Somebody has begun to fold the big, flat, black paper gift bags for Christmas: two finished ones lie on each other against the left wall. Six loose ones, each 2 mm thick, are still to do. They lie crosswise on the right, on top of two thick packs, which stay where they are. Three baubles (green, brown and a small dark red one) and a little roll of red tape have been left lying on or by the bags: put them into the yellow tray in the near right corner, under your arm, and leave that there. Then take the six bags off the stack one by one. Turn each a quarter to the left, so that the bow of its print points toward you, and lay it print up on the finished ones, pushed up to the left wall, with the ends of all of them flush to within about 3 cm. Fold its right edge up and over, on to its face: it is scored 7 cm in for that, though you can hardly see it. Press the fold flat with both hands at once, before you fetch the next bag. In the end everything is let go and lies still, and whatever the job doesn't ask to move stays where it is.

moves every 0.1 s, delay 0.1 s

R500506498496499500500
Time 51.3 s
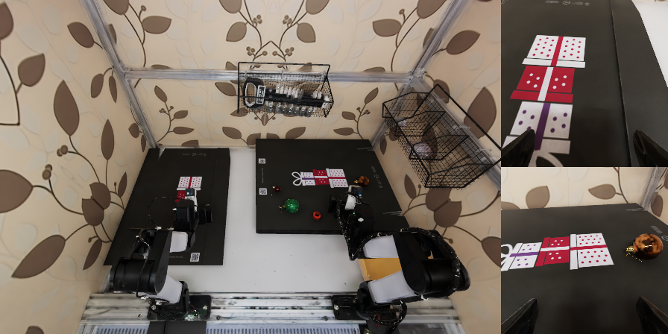C551 R600698375508530595600502491093 L449712369497557582600498506093

R499512495492499500500
R498510494489498500500
R498503495488498500500
R498491497489497500500
R498487499488497500500
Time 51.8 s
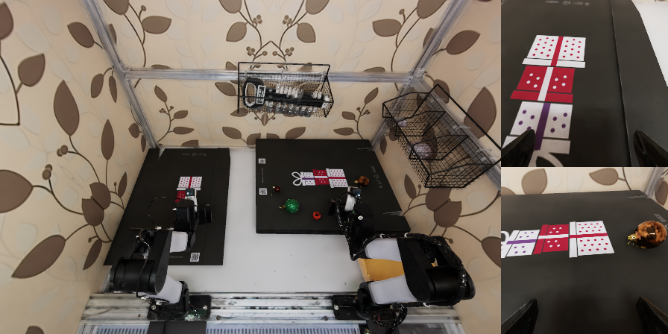C551 R600701373508538592600501491093 L449712369497557582600498506093

R499488496486497499493
R499492494483497499493
R496495489481497499493
R494496487480497499500
R488496484479496499495
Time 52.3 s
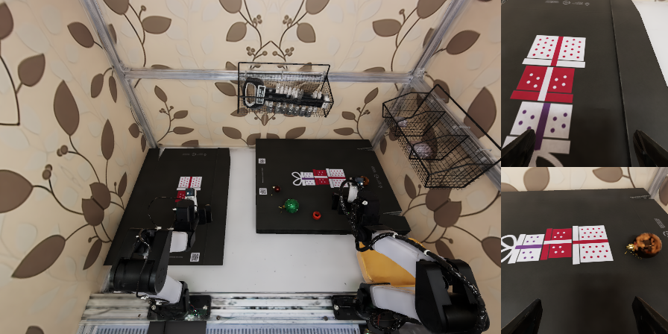C551 R599693373506549587600499493085 L449712369497557582600498506093

R483495483479496499500
R474497479478494500493
R470499476477494500495
R468501473475495499492
R468503472474496499495
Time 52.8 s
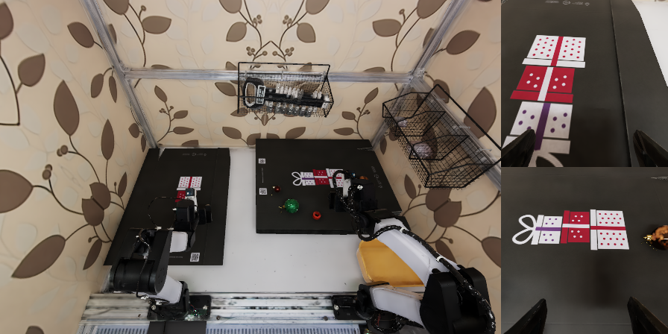C551 R590688369500567574600498503075 L449712369497557582600498506093

R470510472472496498492
R474515472472497498495
R485514477478499498500
R489516479481499498494
R491516482483499499494
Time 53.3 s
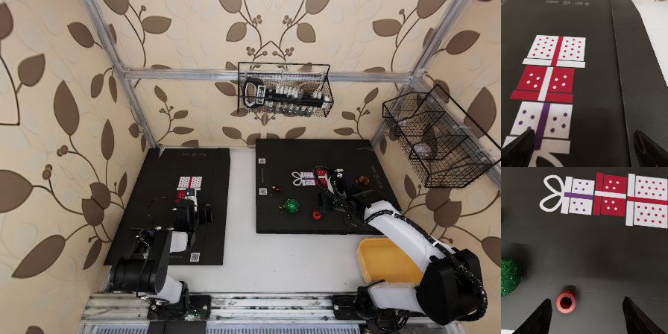C551 R579690363496585553599498511065 L449712369497557582600498506093

R488516485484498499500
R489512488487498500500
R490509489489499500500
R492507491491499501500
R492506493491499500500
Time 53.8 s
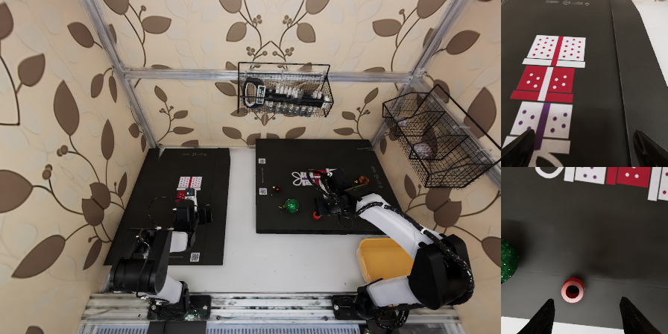C551 R576696359497592539599497513061 L449712369497557582600498506093

R493506493492499500500
R492506494492499500500
R493506493492498501500
R494504494494499501500
R495501494495499501500
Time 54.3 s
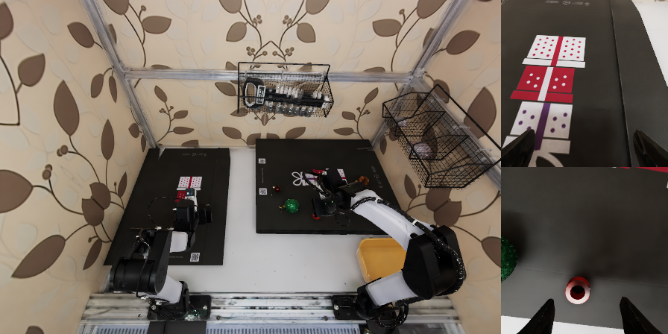C551 R574699358497595532599498514061 L449712369497557582600498506093

R497499495497499500500
R497498495
R497499496
R497499496
R498499497
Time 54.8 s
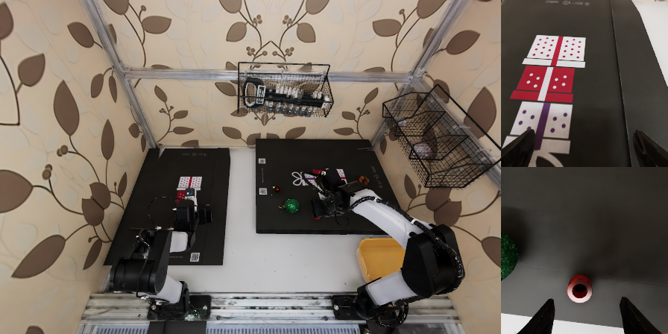C551 R574699358497595531599498515061 L449712369497557582600498506093

R499499498
hold
hold
hold
hold
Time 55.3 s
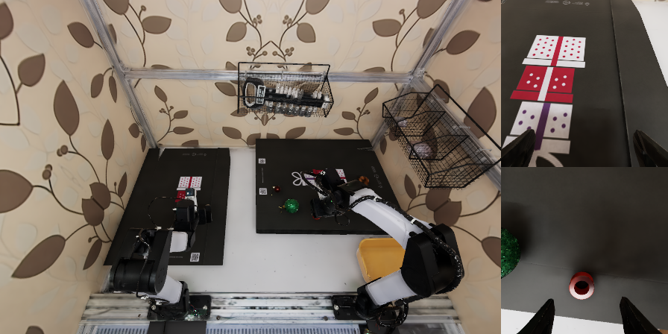C551 R573699357497596529599498515061 L449712369497557582600498506093

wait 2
R498506503
R496511506
R495514508502500501500
R496511507
R498510504
R499512501501501500500
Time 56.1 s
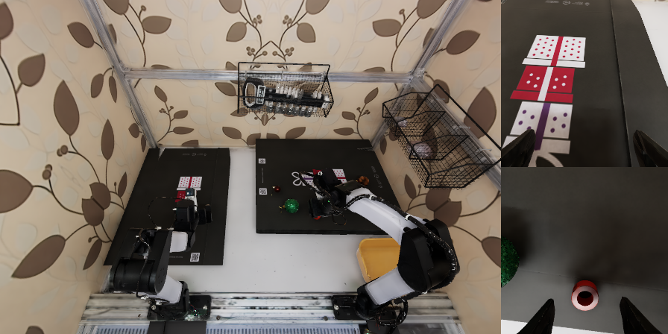C551 R572702359497596529599499515061 L449712369497557582600498506093

R500514500
R501515499
R502515499499500500500
R502514499
R502511499499500500495
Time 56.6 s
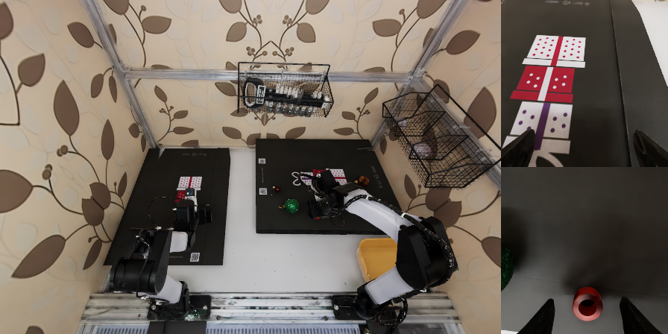C551 R571705359497596529599499515061 L449712369497557582600498506093

R502509499500500499495
R503507499500500499490
R503507499500500499490
R503507498500500500490
R503507497499500500490
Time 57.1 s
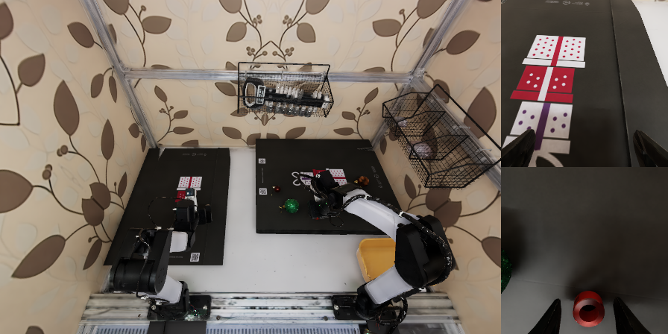C551 R571706360496596529599499515047 L449712369497557582600498506093

R502505498499500500490
R502501500500500500490
R501501501500500500490
R501501500500500500490
R501500500500500500490
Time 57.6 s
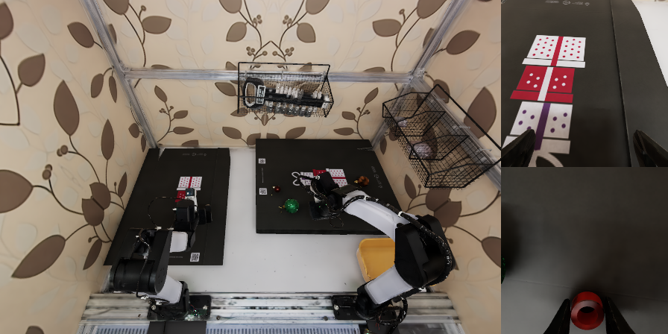C551 R571707359496596529599499515030 L449712369497557582600498506093

R500501499500500500490
R500501499500500500495
R500500499500500500495
R501500499500500500495
R501500499500500500505
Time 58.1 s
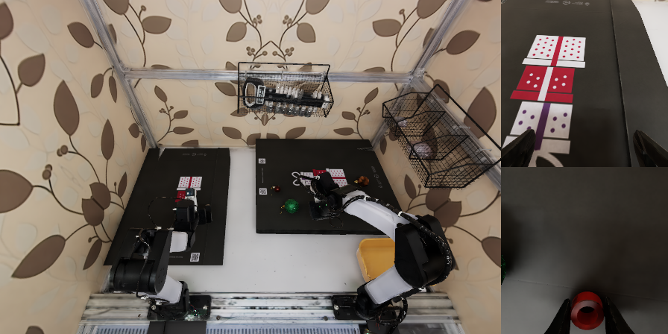C551 R571707359496596529599499515029 L449712369497557582600498506093

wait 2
R504492491497501498500
R507484482493502497500
R506463482495504498500
R504443486498505499500
R511434485503507501500
R520437478505508501500
R531460465502508499500
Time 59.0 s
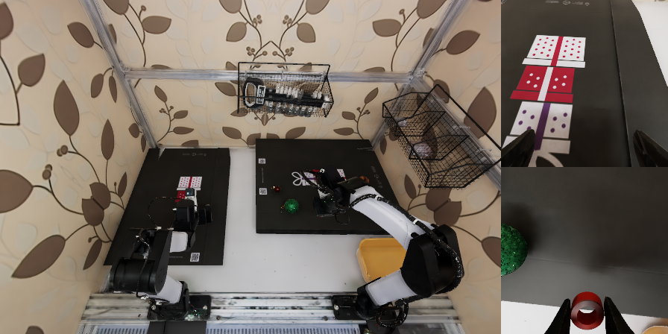C551 R573694355497596528599500512030 L449712369497557582600498506093

R536478461499508498500
R538492462498507498500
R538499463497507498500
R538499466499506498500
R535497469500505499500
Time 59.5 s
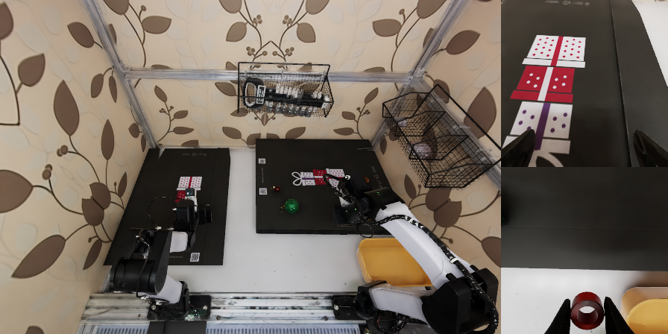C551 R587688342500596528600500501030 L449712369497557582600498506093

R535498472501505499500
R535500474500505499500
R533503476500505500500
R534505478500505500500
R534506479500505500500
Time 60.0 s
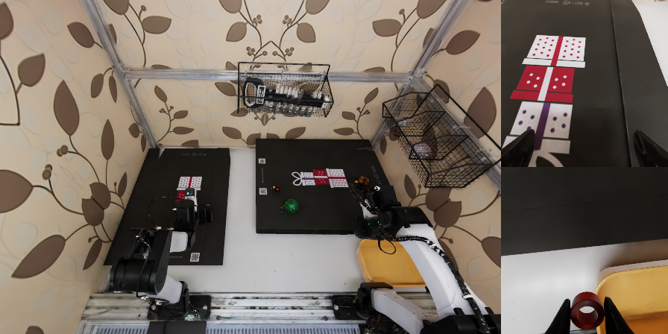C551 R603689331505596529599499488030 L449712369497557582600498506093

R528504484500504500500
R528505486501504499500
R530506488502506499500
R528505491503506499500
R525512494504507499500
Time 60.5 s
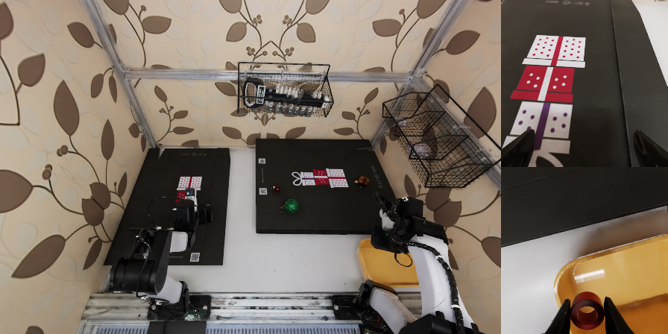C551 R617694324508596526596499474030 L449712369497557582600498506093

R522519497504507499500
R520524497504508499500
R515525502504507498500
R509523508505505498500
R505520510505504498500
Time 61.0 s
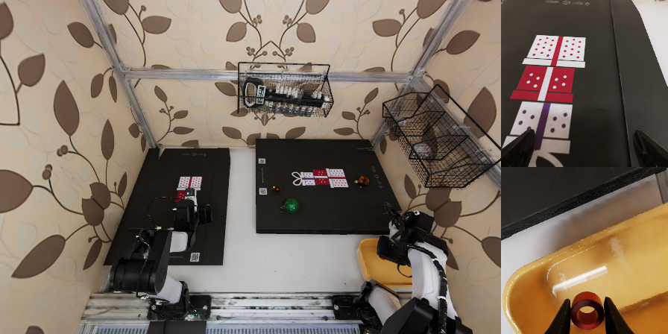C551 R623705319511597524593499462030 L449712369497557582600498506093

R506516510505504498500
R506509510505504498500
R505506509504503498500
R505505508503502498500
R504505506503502498500
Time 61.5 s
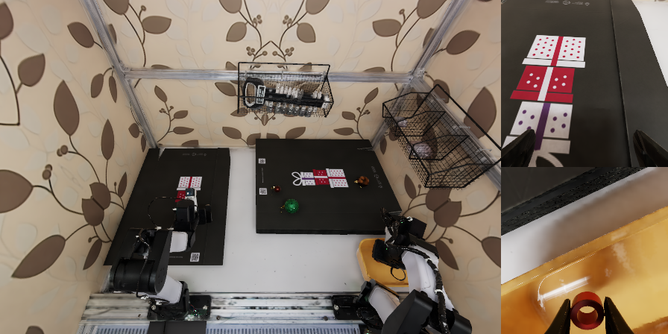C551 R624714320512596525591499459030 L449712369497557582600498506093

R503505505
R502504504502501499500
R503502505
R503500505
R503500504
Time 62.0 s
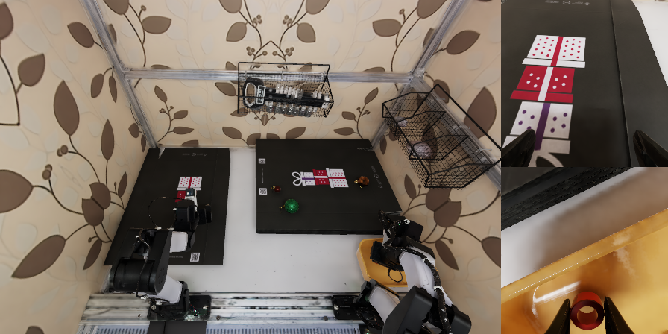C551 R624717320512596525591499459030 L449712369497557582600498506093

R502499504
R502498503
R502497504501501499523
R502496504501501499523
R502496503501501499514
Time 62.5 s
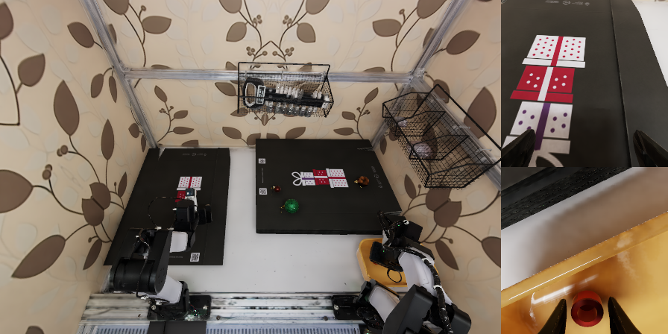C551 R624718320512596525591499459044 L449712369497557582600498506093

R502496503
R502496503
R502496503
R502496503
R502496503
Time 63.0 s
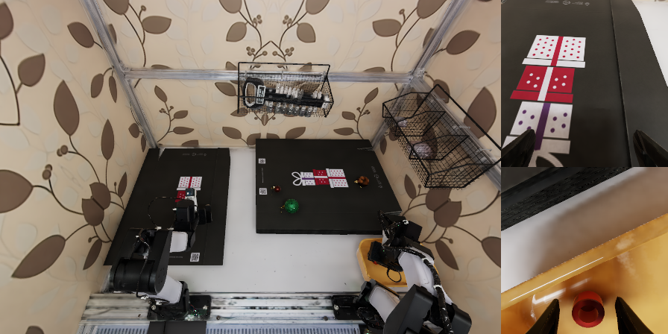C551 R624718320512596526591500459052 L449712369497557582600498506093

R502497503
R501497502
hold
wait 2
R496493493497500503500
R491487486493500505500
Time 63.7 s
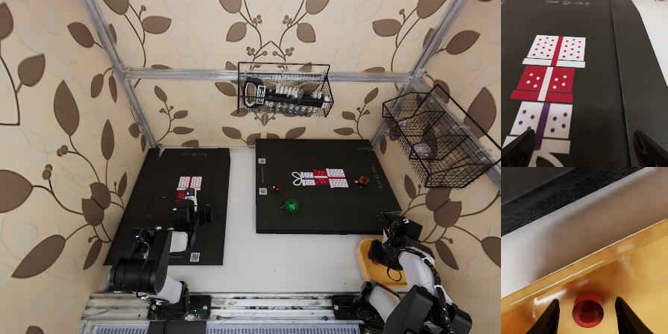C551 R624717321513596526591499458052 L449712369497557582600498506093

R491468488494499504500
R492454490495498503500
R490446498498495501500
R486446503499492501500
R472466505497489502505
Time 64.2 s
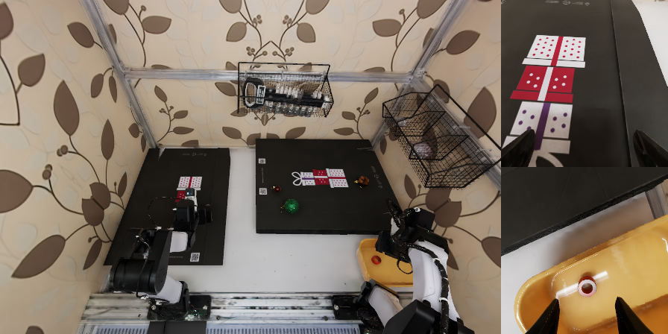C551 R624699323513595529592499461052 L449712369497557582600498506093

R463484505496489503505
R465499502495492503500
R468502506495495502500
R471498513497497501500
R472496518499496501500
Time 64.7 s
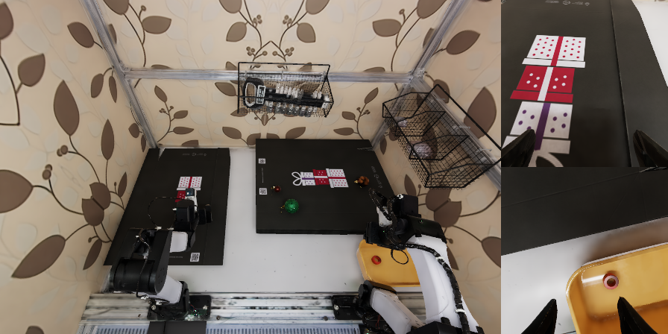C551 R611691328507595531598500479056 L449712369497557582600498506093

R482497526499503500505
R490497534499509500505
R494498541500512500500
R504499543501518500500
R512499543501522499500
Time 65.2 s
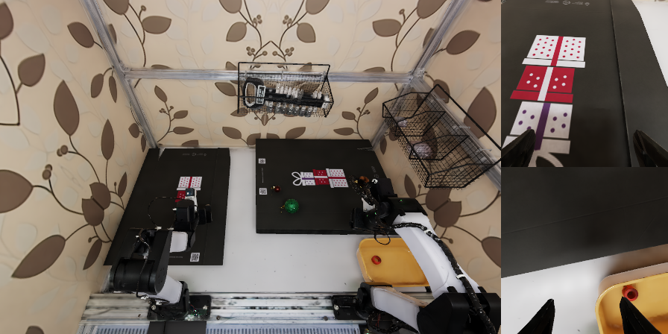C551 R602689340507596528597500477061 L449712369497557582600498506093

R514500533501519499500
R518501532501520499500
R522502532500522499500
R520502526500519499500
R521504528499520499505
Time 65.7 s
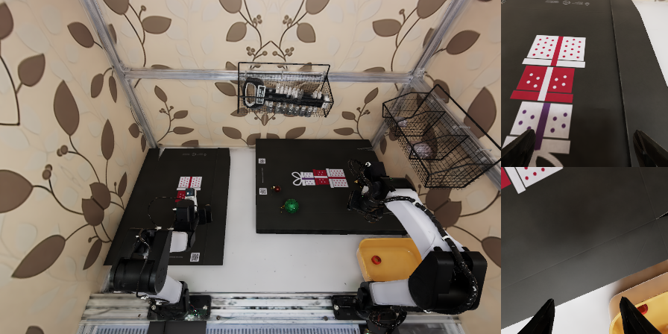C551 R606689355513596526590500456061 L449712369497557582600498506093

R522504527499522499505
R520503523498518499500
R521505523497519499500
R523505524497521499500
R520505519497518499500
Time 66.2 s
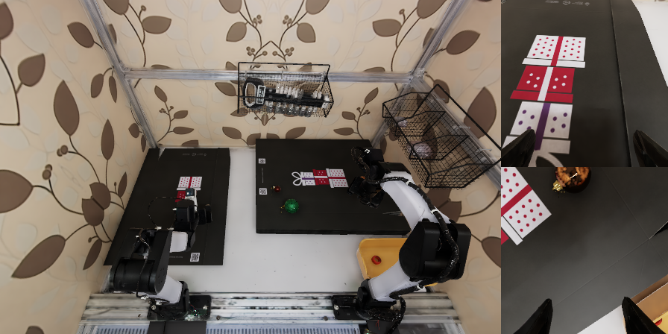C551 R611688367518595524578501438065 L449712369497557582600498506093

R522507520496520499500
R523507521495522499500
R520506518496518498500
R522509518495519498505
R523510516494521499505
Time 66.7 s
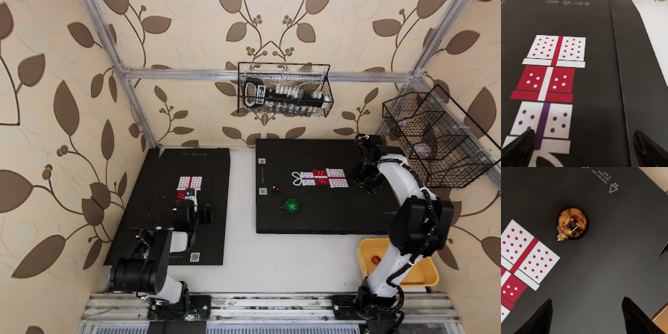C551 R617688380523595521563502422066 L449712369497557582600498506093

R521508514495518499500
R521511513494518499500
R519512507493517499500
R518511509494516499500
R517516505493515499500
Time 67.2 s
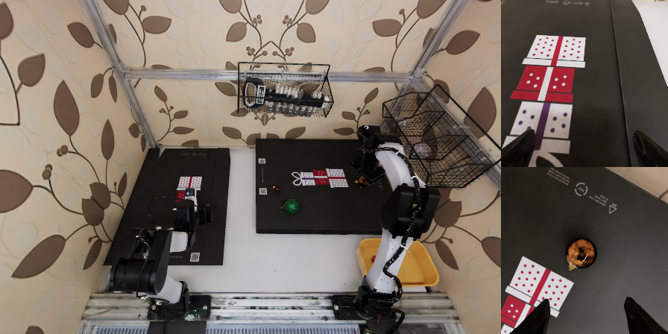C551 R622688392526595517546504411070 L449712369497557582600498506093

R516517500492513499500
R515517499492512499500
R514516497492510499500
R512515495493508498500
R511514494493507498500
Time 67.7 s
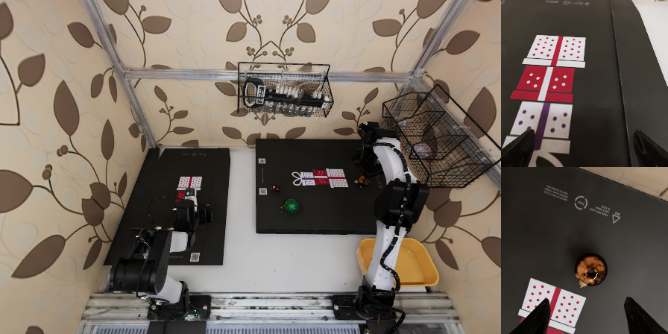C551 R625690397527595513534503406070 L449712369497557582600498506093

R511514495494506498500
R511514498494505498500
R511515497494505499500
R511514495494504499500
R510514492493503499500
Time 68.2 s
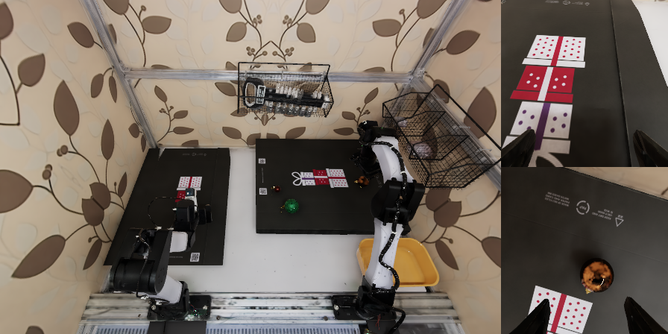C551 R626691400528595512529504404070 L449712369497557582600498506093

R509512490493502499500
R508512491494502498500
R507513491494502498500
R508513491494502498500
R507512491494501499500
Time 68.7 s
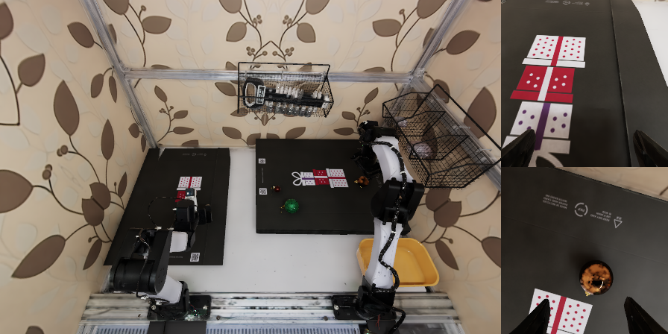C551 R627691399529595511528503404070 L449712369497557582600498506093

R505511493494501499500
R502508495496500500500
R499503497
R499498500
R499496501
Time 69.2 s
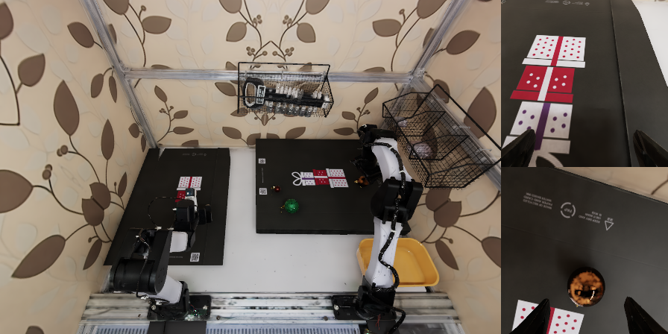C551 R629695397529595505527497404070 L449712369497557582600498506093

R499495501
R500495501
R500495501
R500495501
R499495501
R499496501
R499496501
R500496501
R500496501
R500496501
R500496501
R500497501
hold
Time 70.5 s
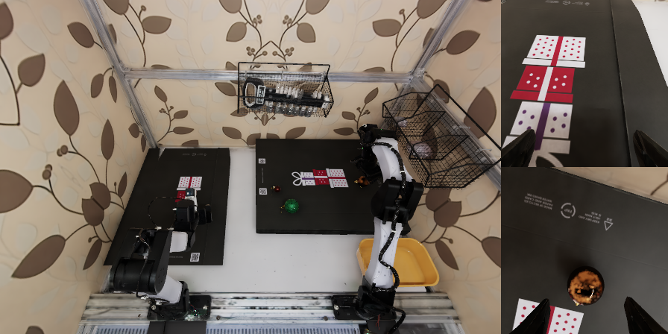C551 R629694397529595506527498404070 L449712369497557582600498506093

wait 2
R500505503
R500510504502500500500
R501518503
R501523501
R501521503
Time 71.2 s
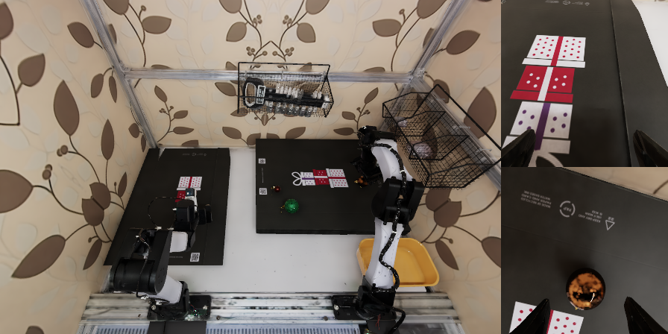C551 R629697397529595506527497404070 L449712369497557582600498506093

R502516505
R502512505
R502509504502500500500
R502508502
R502509500
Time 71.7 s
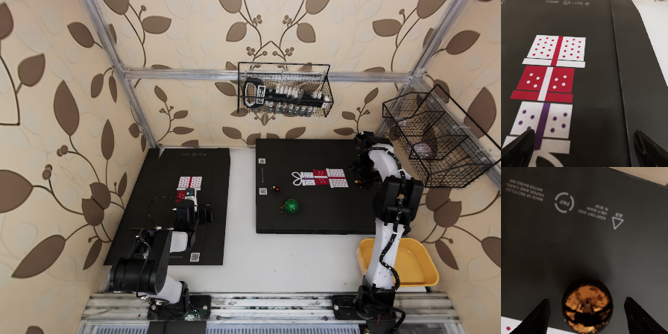C551 R629703397530595507527498404070 L449712369497557582600498506093

R502510499499501500500
R502509499
R502506500500501500495
R502506500499501500495
R501506499499501500490
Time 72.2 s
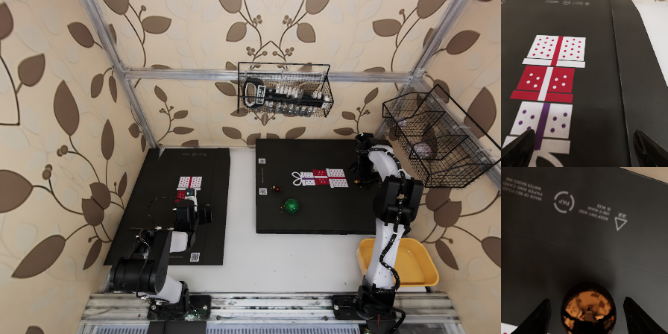C551 R629705397530595507527499404067 L449712369497557582600498506093

R501506498499500500490
R501506499499500500490
R501506498499500501490
R501503499499501500490
R501503499499500500490
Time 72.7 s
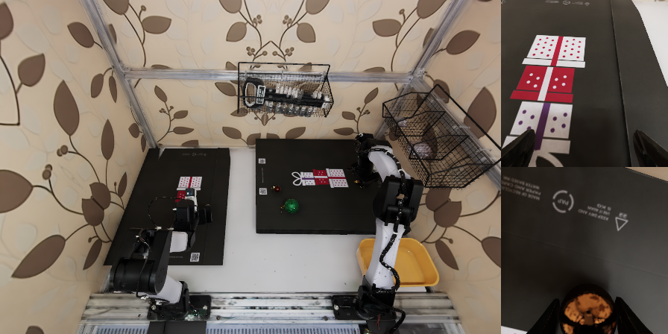C551 R629706397530595507527499404049 L449712369497557582600498506093

R500503499499500500490
R500503499499500500495
R500503499499500500495
R500503499499500500495
R500503499499500500505
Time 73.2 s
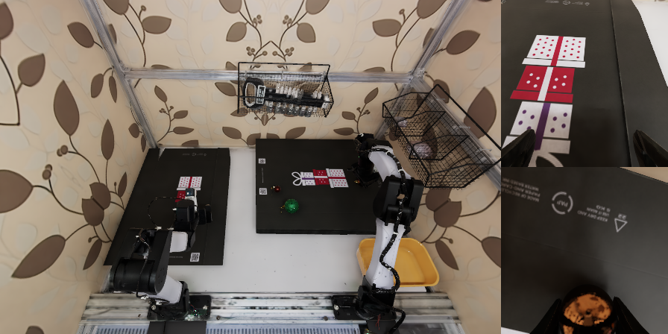C551 R630706397530595507527499404046 L449712369497557582600498506093

R500503499
R500503499
R500503499
R500503499
R500503499
R500502499
R500502500
R500502499
R500502499
R500502499
R500502500
R500502500
R500502500
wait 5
R497491499499497501500
R495480499498494501500
R492468499500488500500
R491457500504483500500
R487460489505479500500
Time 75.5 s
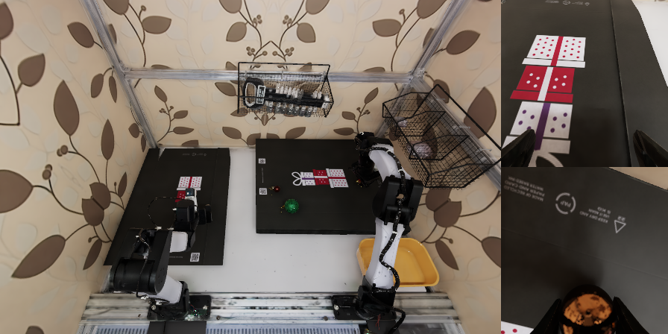C551 R629704397529595505532495405046 L449712369497557582600498506093

R481459480506477500500
R476463473507476501500
R474468476509475501500
R473475475509474501500
R473479475509475502500
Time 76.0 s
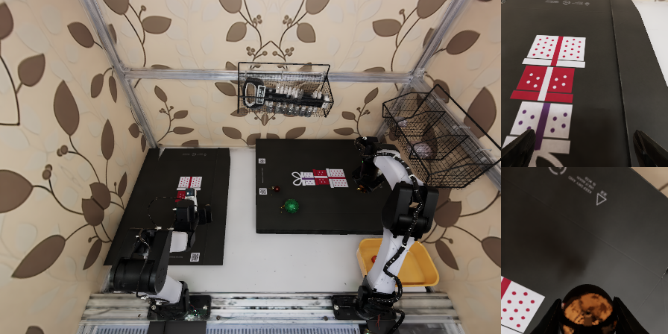C551 R624699383526596508555492417046 L449712369497557582600498506093

R477479484510479502500
R477479484510479502500
R476481481509478502500
R478482482508481501500
R477481479508480502500
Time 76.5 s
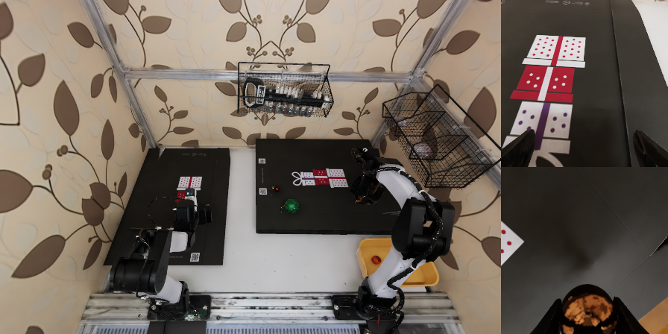C551 R617698369522597513574493433046 L449712369497557582600498506093

R476482477508479502500
R478485478508481502500
R476485476508480502500
R475486475507479503500
R477487478507481503500
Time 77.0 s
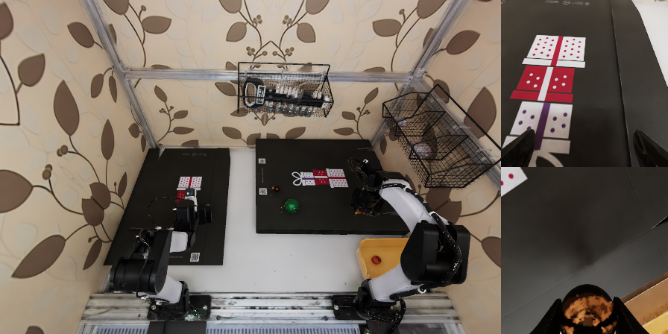C551 R611697357517597517587494450046 L449712369497557582600498506093

R477487476506479503500
R477489471505477503500
R478491472505479503500
R483490468505479503500
R487491465505478503500
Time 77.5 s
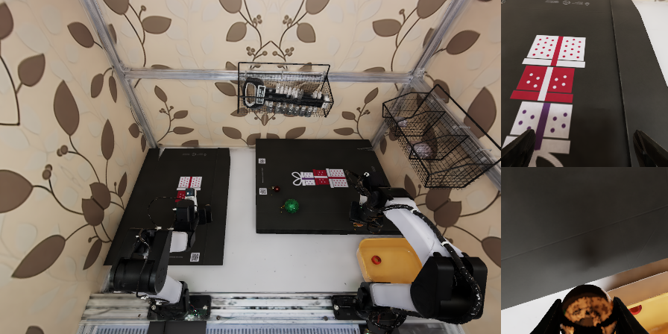C551 R605695345511597522596495472046 L449712369497557582600498506093

R490492466505480503500
R504492469505485503500
R517493473505491503500
R519495479505494503500
R521495484505496502500
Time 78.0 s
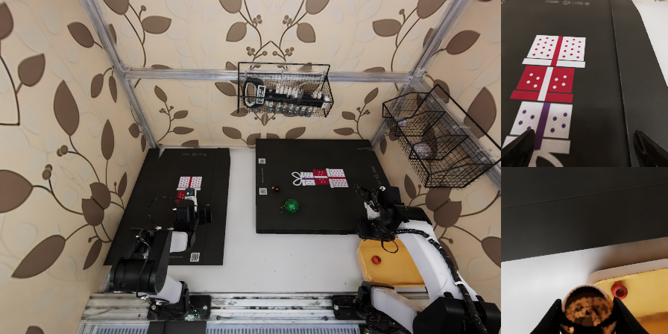C551 R609694332507597525599497485046 L449712369497557582600498506093

R524496489505497502500
R523496493506499502500
R526496494506500501500
R527496496506500501500
R528495497506501501500
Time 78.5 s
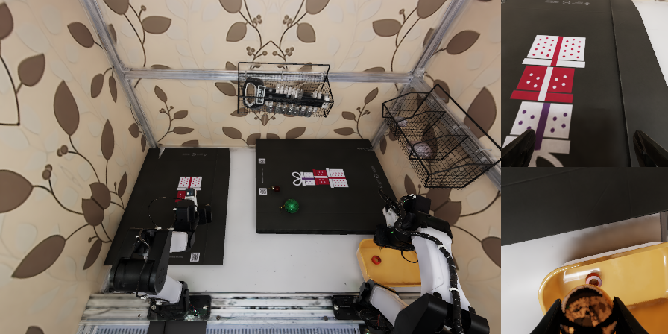C551 R622695325508597523598498478046 L449712369497557582600498506093

R532494499507501500500
R536490503509501498500
R541487506510502497500
R532486510511500496500
R530495509510501495500
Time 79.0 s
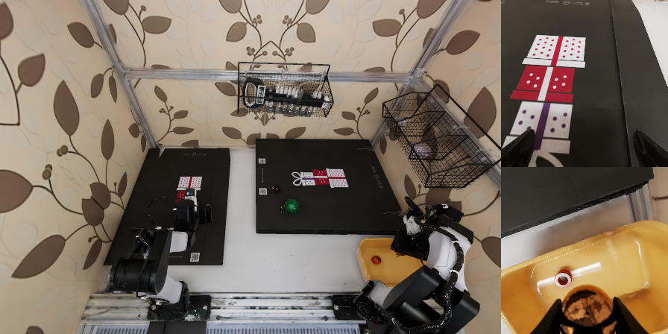C551 R636697320507598520595500468046 L449712369497557582600498506093

R531503507510504495500
R532509506509506496500
R523519507508505496500
R511522510508502496500
R505521512508501496500
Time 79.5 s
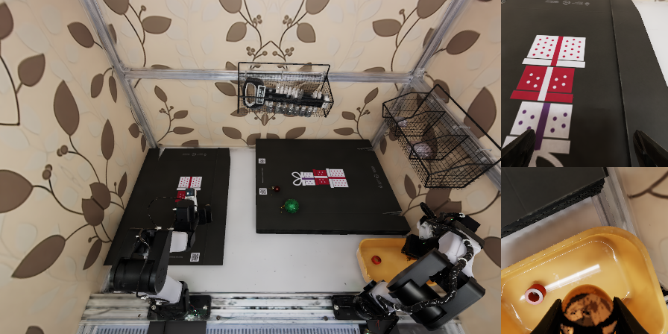C551 R646704318509598520591500460046 L449712369497557582600498506093

R506516512509501496500
R508508514509501495500
R507505513509501495500
R505503513508501496500
R503503511507501497500
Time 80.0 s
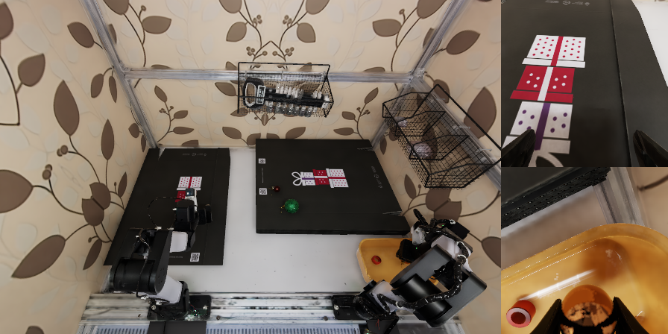C551 R646712318510597521591499459046 L449712369497557582600498506093

R502503510507501498500
R502502509507501498500
R502502509507500498500
R502500510507500498500
R502498510507500498500
